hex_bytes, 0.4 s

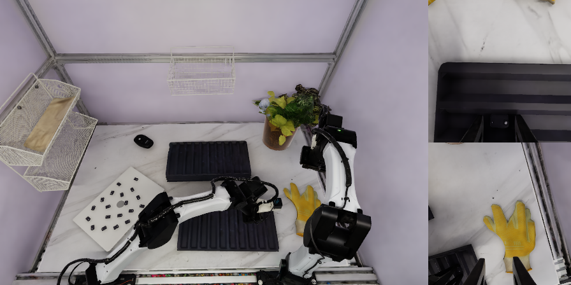R 347 692 459, 8 96 28, 96 0 -28, 28. L 178 878 347, 50 87 0, -1 0 -100, 28. Camera 905, 0 77 63, 100 0 0

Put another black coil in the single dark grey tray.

800800800800800800B689517E25FB86E901834B31
